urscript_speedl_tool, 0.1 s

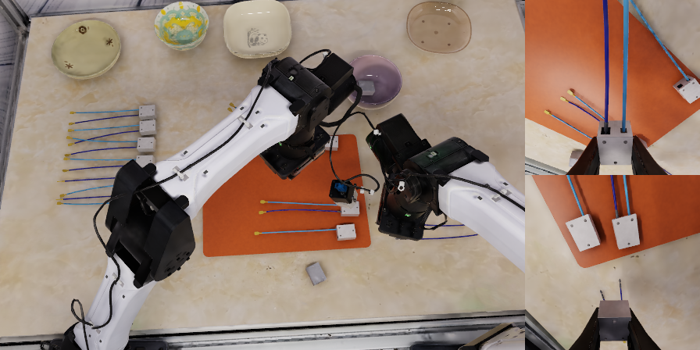R 195 779 231, 0 100 6, 25 -6 97, 24. L 27 755 319, 1 100 0, 76 -1 65, 24. Camera 853, -3 93 37, 100 4 0

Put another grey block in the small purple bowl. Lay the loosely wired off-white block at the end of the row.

speedl(in_tool([0.000, 0.087, 0.000, -0.07, 0.04, -0.01]), a=5) # right
rq_move(255) # right
speedl(in_tool([0.008, 0.008, -0.056, -0.10, 0.07, 0.23]), a=5) # left
rq_move(255) # left
